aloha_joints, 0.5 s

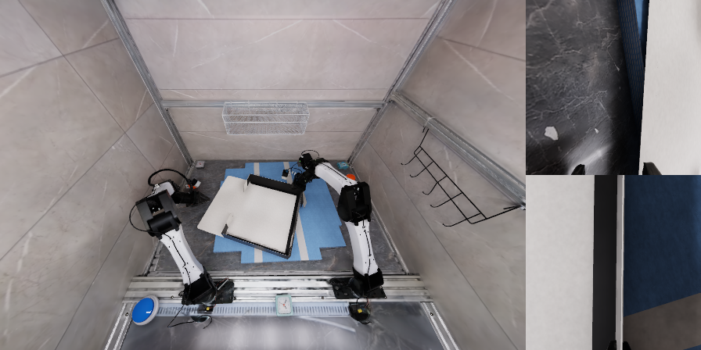R joints 16 138 119 -60 -24 -52, 476 -101 53, 6 44 -90, 94 -32 -9, 3. L joints 31 135 100 -66 50 38, 421 400 33, 27 -72 -64, -15 -69 71, 34. Camera -42 90 799, 64 -2 -77, -3 -100 0
[0.538, 2.357, 1.739, -1.147, 0.875, 0.668, 0.37, 0.280, 2.404, 2.073, -1.041, -0.412, -0.915, 0.03]

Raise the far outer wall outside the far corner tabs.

[0.479, 2.360, 1.732, -1.146, 0.877, 0.673, 0.37, 0.280, 2.406, 2.076, -1.044, -0.414, -0.915, 0.00]
